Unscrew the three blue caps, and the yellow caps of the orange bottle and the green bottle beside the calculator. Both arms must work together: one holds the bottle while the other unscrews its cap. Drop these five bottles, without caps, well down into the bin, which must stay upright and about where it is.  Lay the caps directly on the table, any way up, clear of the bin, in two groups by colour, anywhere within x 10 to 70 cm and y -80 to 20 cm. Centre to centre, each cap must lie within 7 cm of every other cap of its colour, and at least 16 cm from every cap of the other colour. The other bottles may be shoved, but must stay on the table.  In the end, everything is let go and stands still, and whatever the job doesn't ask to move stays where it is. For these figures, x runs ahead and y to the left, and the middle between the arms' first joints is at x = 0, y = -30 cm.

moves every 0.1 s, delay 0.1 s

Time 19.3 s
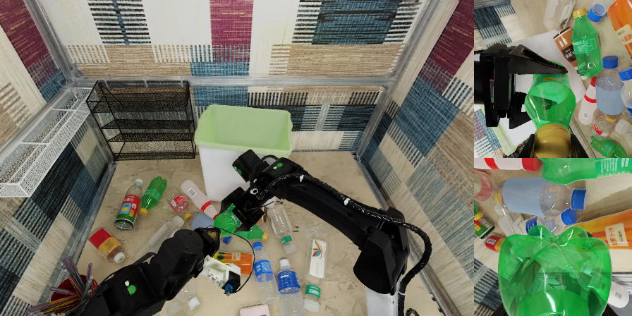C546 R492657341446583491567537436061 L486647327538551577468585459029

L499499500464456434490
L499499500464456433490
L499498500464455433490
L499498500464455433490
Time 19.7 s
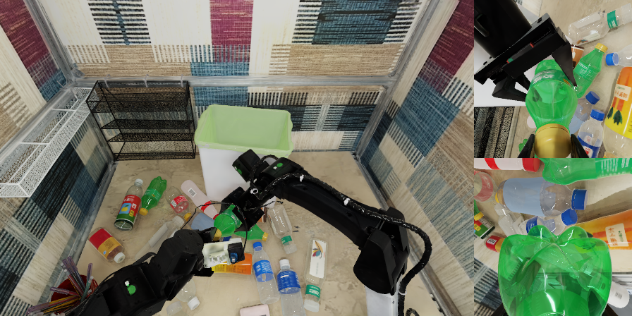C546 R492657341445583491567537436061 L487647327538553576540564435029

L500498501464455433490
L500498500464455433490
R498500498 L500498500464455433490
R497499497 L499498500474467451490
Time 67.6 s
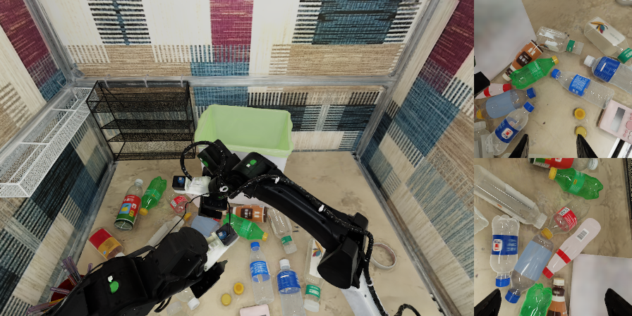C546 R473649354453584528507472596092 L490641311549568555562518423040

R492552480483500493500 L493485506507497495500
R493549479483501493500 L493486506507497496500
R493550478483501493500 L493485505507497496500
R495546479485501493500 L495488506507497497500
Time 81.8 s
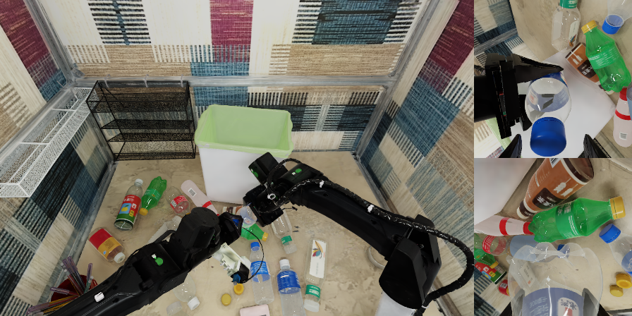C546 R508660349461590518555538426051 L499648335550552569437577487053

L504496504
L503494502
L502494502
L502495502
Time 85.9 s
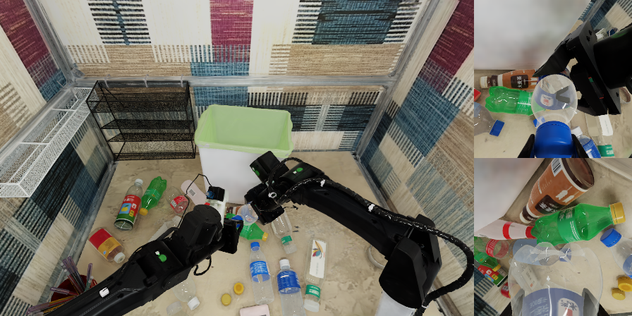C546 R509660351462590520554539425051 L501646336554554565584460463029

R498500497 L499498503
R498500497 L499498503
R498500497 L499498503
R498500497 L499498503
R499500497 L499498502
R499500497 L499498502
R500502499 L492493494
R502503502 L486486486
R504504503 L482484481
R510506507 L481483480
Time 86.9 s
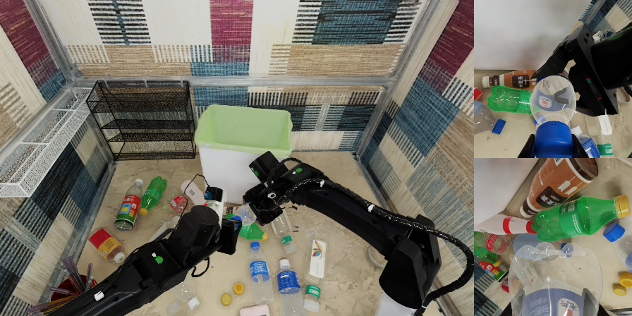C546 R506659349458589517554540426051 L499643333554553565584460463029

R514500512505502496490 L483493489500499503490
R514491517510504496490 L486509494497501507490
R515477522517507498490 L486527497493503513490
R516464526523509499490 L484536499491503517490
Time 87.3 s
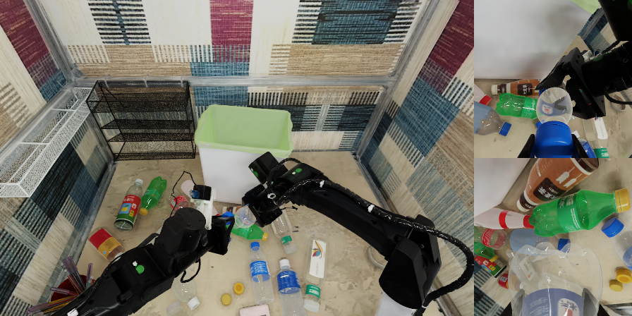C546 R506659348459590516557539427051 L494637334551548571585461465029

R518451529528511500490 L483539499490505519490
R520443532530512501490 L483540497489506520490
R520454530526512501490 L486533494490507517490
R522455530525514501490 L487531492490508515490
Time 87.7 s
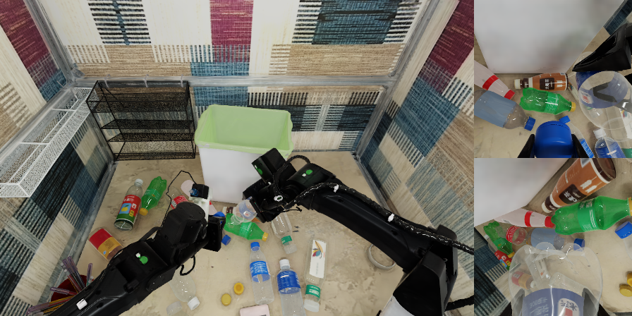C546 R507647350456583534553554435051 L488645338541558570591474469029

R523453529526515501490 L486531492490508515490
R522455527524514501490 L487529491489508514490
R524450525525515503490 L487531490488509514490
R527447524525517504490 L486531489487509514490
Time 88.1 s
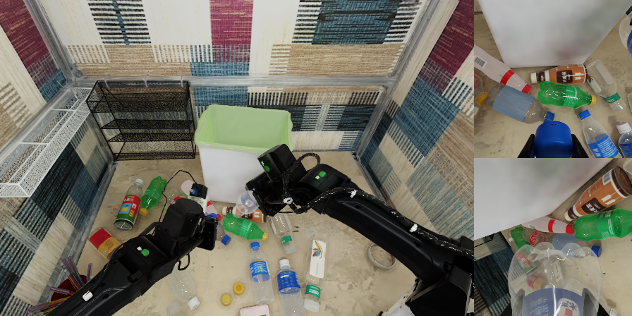C546 R508637352456576548549565442051 L483651340534565568594483469029

R527449523524517504490 L486529488488509512490
R529446521524518505490 L485530487487509512490
R530444520524518506490 L485530486486509512490
R531447518522518506490 L486531485485509512490
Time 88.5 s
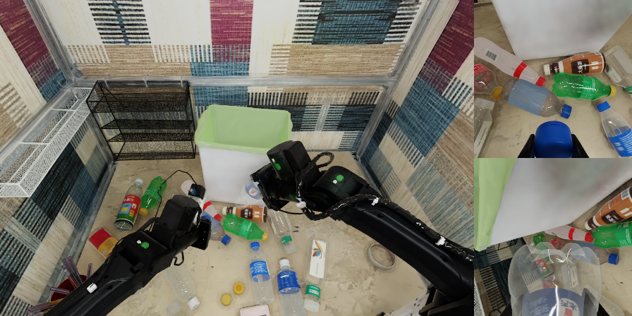C546 R511625353456565562542576451051 L477656341528571564594492468029

R533445516522519507490 L485531484484509511490
R535444515522520508490 L484529483484510511490
R535446514522520508490 L485527482485509509490
R534443519521521510490 L483530480483510510490
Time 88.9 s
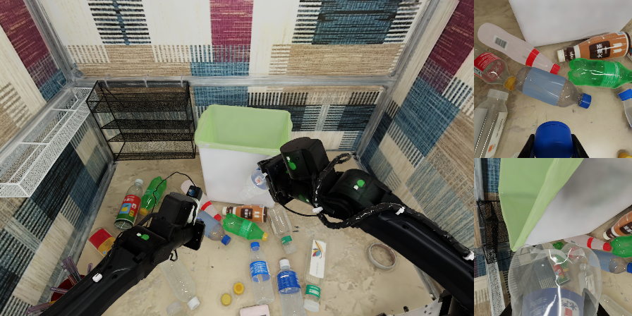C546 R515612352458552574534585460051 L470662342521579558594500466029

R534442523521522510490 L480532479481511510490
R527445536519521510490 L476535477479511511490
R522445545518521510490 L476534475478512510490
R518457542515518509490 L486526474481511506490
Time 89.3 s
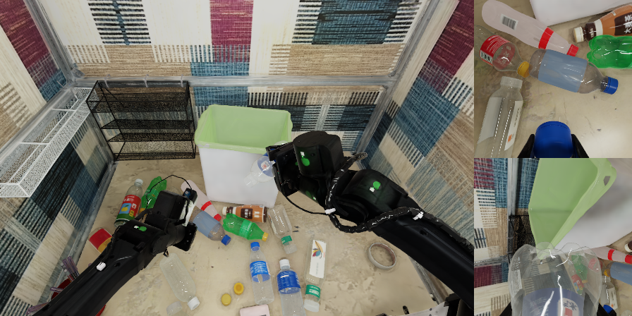C546 R517600356461539583524592468051 L461669341513586549593507463029

R515474547511517506490 L492523475482511504490
R514483550509516504490 L495522477482510502490
R512480557509516504490 L494524478482509502490
R513482559510515504490 L496526481481509502490
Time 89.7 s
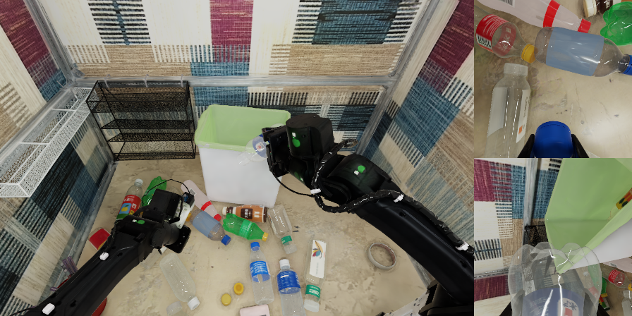C546 R514598368466535587520593470051 L457674340510591541590509458029

R515483559510514504490 L500527483481509501490
R516485558510513504490 L502527486481509500490
R517483544509511504490 L503520483484507499490
R517486544509511503490 L505521484485506498490
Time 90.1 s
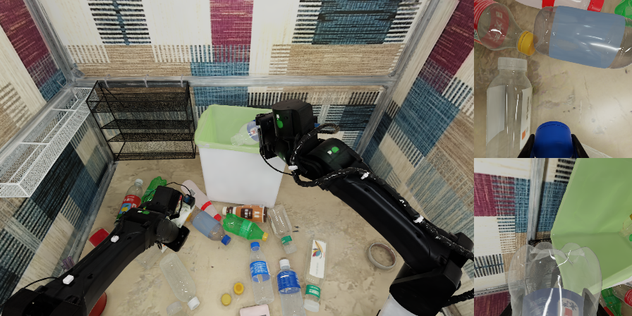C546 R512599383471533590517594471051 L455681342507595531588509453029

R518487546509511503490 L508523487486506498490
R518489555509511503490 L509529491485506498490
R520492545508511503490 L508524489486505498490
R522496545508510502490 L508523488488504497490
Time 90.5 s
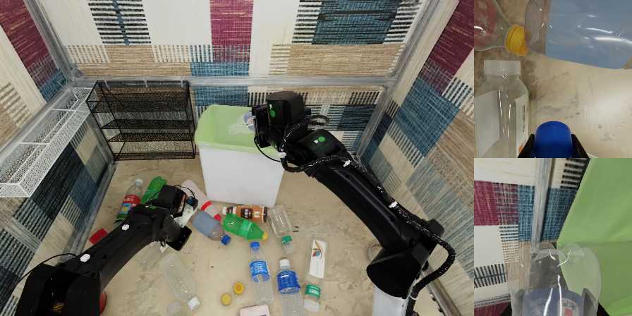C546 R511600394473531591515595472051 L455688343506597525586508450029

R523495543508510502490 L508522489489504496490
R524491547510510503490 L509525489489504496490
R524492542509510503490 L508523486489504497490
R525494537508510502490 L507520484490503496490
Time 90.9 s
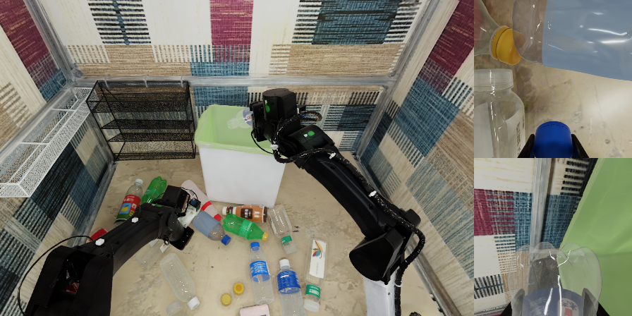C546 R511603403475530592515595473051 L456693346506597523586507449029

R525492532508510502490 L507518482490503496490
R525489529508510503490 L506520479489503496490
R526489528508510503490 L505521476488503497490
R526490526508509502490 L505521474487503497490
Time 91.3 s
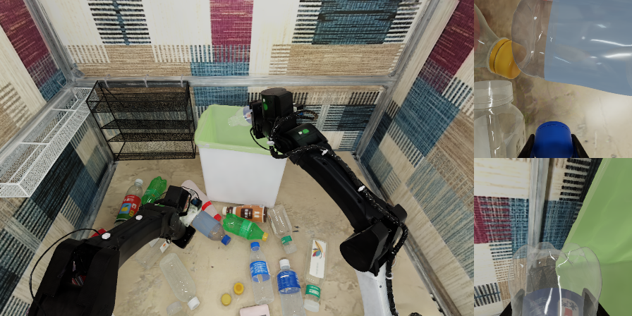C546 R511605408476529593514595474051 L456695348506597525586508449029

R526490524507509502490 L504519473487503497490
R526490523507509502490 L504519472487503497490
R525490524507509502490 L504519471487502497490
R526493524507509502490 L504520471487502497490
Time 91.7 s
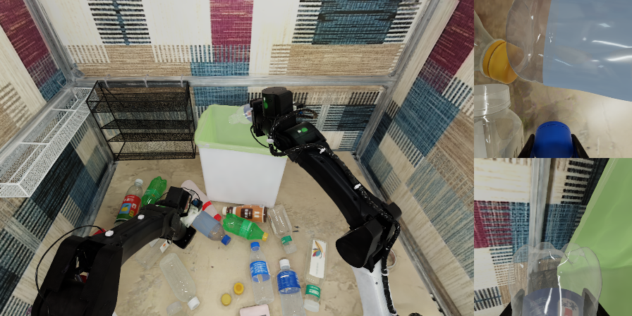C546 R511606411476528593513596474051 L456696348506597525585508449029

R526492522507509501490 L504519472487502497490
R526492519506509501490 L504517472487502497490
R525490517507509501490 L504515472487502497490
R524489516507509501490 L504515471487502497490
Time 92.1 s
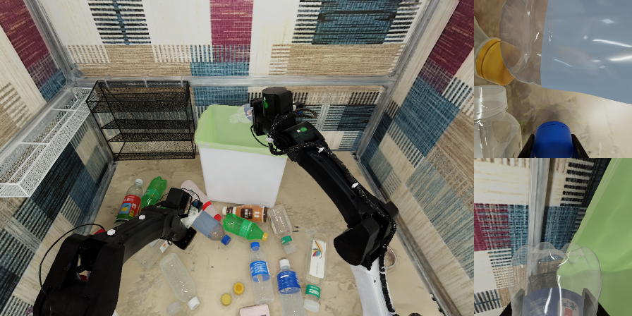C546 R512607412476528593513596474051 L456697349506597525585508449029

R524489516507509502490 L504515471487502497490
R524490516506509501490 L503513473488502497490
R522492514505509501490 L502508479490502498490
R516494510504507501490 L502504486494501499490
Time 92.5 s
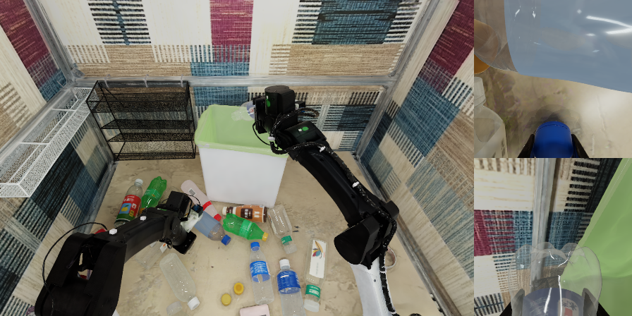C546 R516605416481525595511597477051 L457701343509598517585501447029

R508494504503504501490 L501502492496501500490
R503494500 L500501496
R500497499
hold
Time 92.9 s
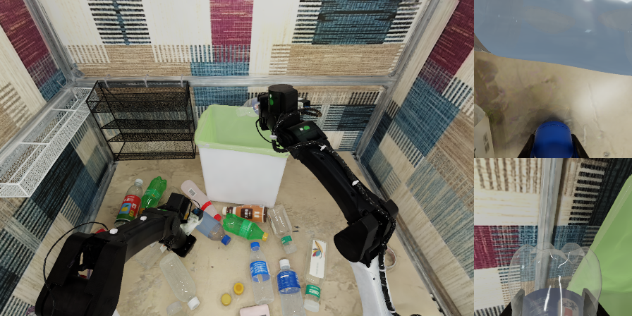C546 R518604417484522596509597480051 L457701341509599513585499447029

L500499502
L500499502
L500499502
L500499502
L500499502
L499499502
L499499502
L500499502
hold
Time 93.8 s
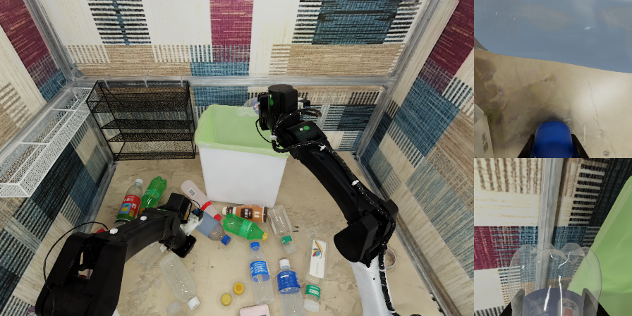C546 R518604417484522596510597479051 L457701341509599513585499447029

L500499502
L499499502
L499499502
L500499502
hold
R500498499
R500498499
R500497499
R500497499501500500540 L500499501501500499514
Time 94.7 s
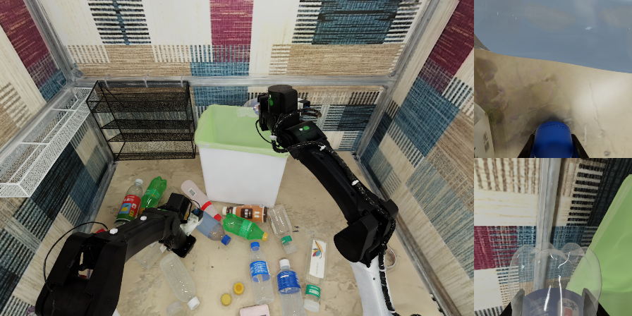C546 R518605417484523596510597479051 L457701341509599514585500447029

R500497499501500500540 L500500501501500499513
R501497499501500500536 L500500500501500500511
R501495499501500500505
R501494499
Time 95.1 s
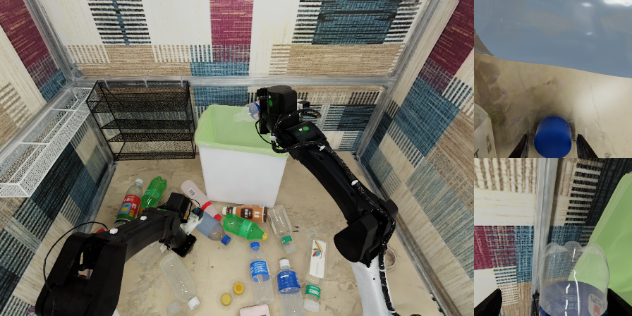C546 R518606417484524596511597478092 L457701342509598515585500447041

R501493499 L499500498
R501493499 L499500498
R501494499 L500500498
R500494499503496484500 L499500498
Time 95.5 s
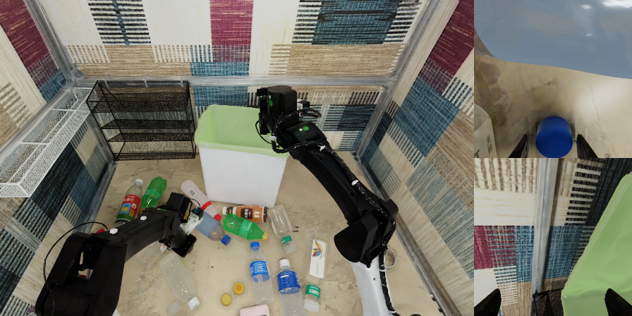C546 R518605417484524596511597478092 L458701342509598515585500447041

R500495500505493468500 L499500498
R500496500506490454500 L499500498
R500498500506489446500
R500498500505492460500
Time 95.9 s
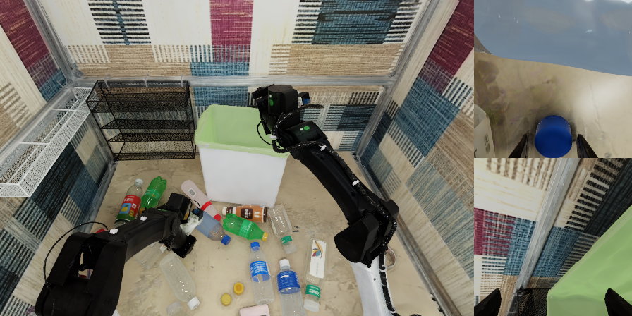C546 R518605417484524596545588486092 L457701341509599514585500447041

R500499500503495474500
R500502501501497487500
R500503501500499493500
R499503501500499497500
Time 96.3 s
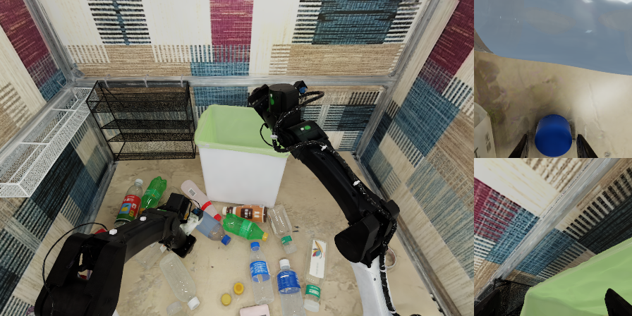C546 R519604417485523596563577491092 L457701341509598515585500447041

R499503501
R500503501
R499503501
R499503501
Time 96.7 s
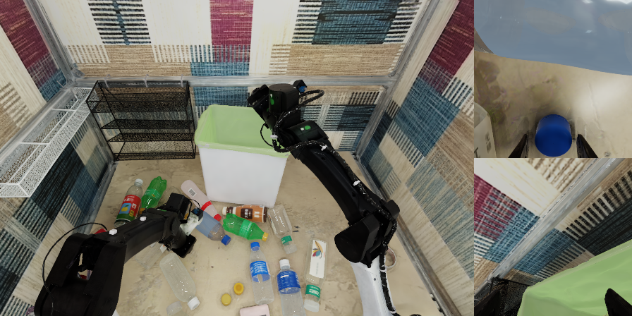C546 R519604417485524596564576491092 L457701341509598515585500447041

R499503501
R499503501
R500502501
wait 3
R491500490498498498500 L500491500
R483499481496495495500 L500482500
R477499470494493492500 L501471501
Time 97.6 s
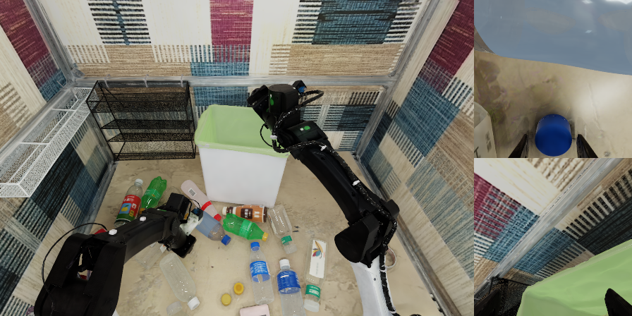C546 R517605415483525595565575492092 L457699340509599514585500447041

R471498461493490490500 L501462504501501499500
R474496462494491490500 L501463504
R479497461494491489500 L500465500502504500500
R481501461494491487500 L501467496502507501500
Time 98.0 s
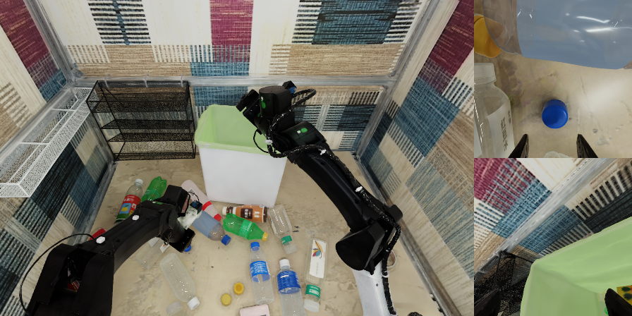C546 R509603404476530592570571495092 L457689342510598517584501446041

R480504458493490486500 L501466495503509501500
R485506468494492488500 L501473498503507501500
R487509468493492487500 L502475499505509501500
R488512466493491486500 L504477498506511502500
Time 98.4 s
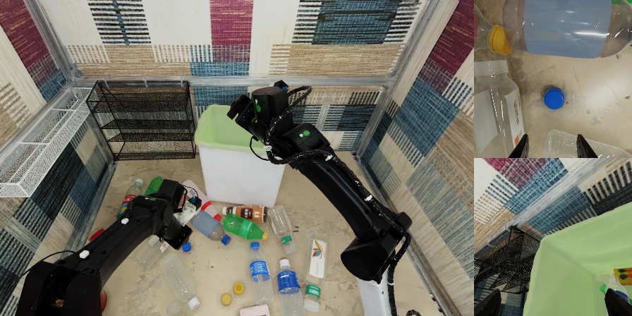C546 R503601393470535589576565500092 L457681340510598519581503441041

R486510459492490485500 L507474498508514502500
R488505466494491489500 L506478501507512502500
R488508465494490487500 L510478502509513502500
R489513465494489485500 L514479502511516503500
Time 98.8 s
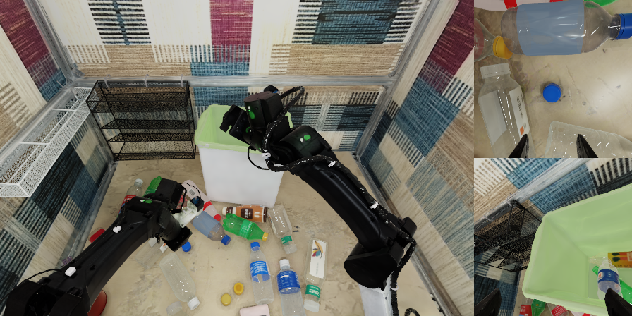C546 R499602383466543584582557505092 L458676338510597524574509433041

R491513469495490485500 L514481502510515502500
R486522470494487483500 L516478502513517502500
R484533475493486481500 L517479501514518503500
R482546483491485478500 L520478500515520503500
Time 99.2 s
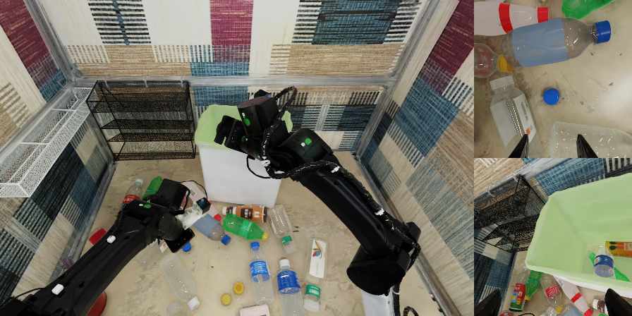C546 R495605374462549578587547513092 L463669337512594533561519423041

R480554487491485478500 L520478499515520503500
R482551493492487481500 L515483501513515503500
R480558496491487480500 L515484501513515503500
R478565496490486479500 L515484500513515503500
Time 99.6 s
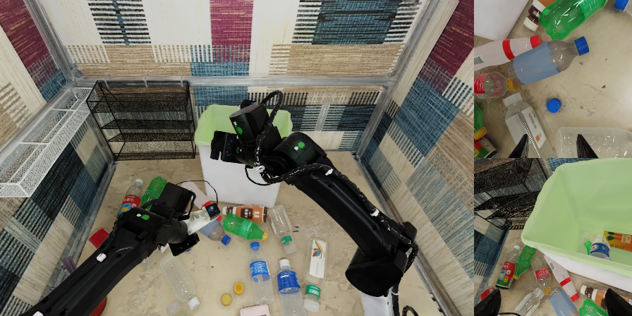C546 R492612370461558571591535522092 L468663335516590542546530417041

R480562496490487481500 L514484500512514502500
R481560494491486481500 L515481499514515502500
R482559492491485481500 L516480498515515502500
R484556492491486483500 L516482499513514502500
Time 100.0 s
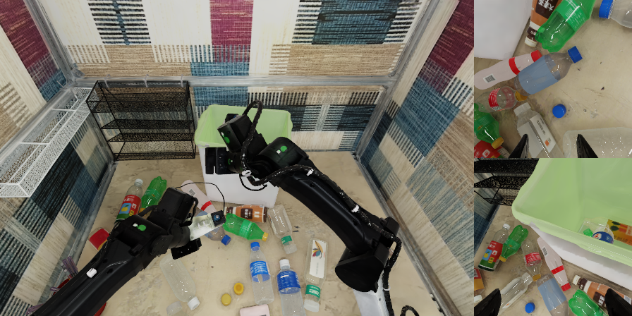C546 R488624369461567563592523532092 L472659333520585549533541415041

R484563490490485482500 L516480499514514502500
R485565488490484481500 L516480498515515502500
R487559488490486483500 L515481498514513501500
R486562487490485482500 L515479497515514501500
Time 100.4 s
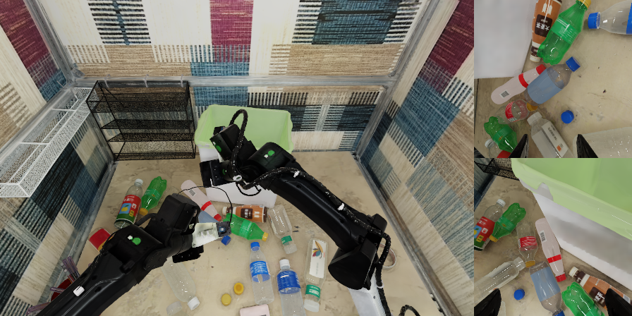C546 R484636367463575554589514542092 L476654329526579555519552416041

R487565485489484482500 L516477496516514501500
R490558486490485484500 L515480497514513501500
R491559484489484484500 L514478495515513501500
R492562482489483483500 L514477495516513501500
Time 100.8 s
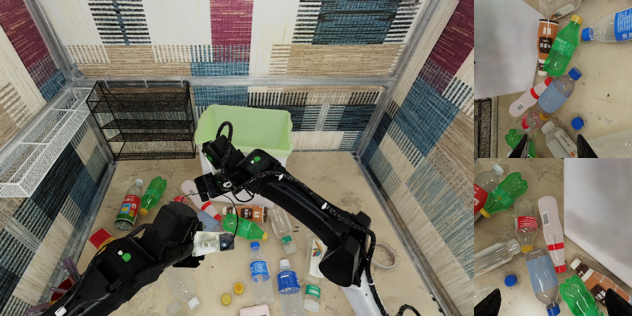C546 R481648364465583544584506555092 L479648326534572561505563423041

R493559482489485484500 L514479495515512501500
R495560480489485484500 L513478495515512500500
R497556480489485485500 L512478496514511500500
R498552481489486487500 L512480495514511500500
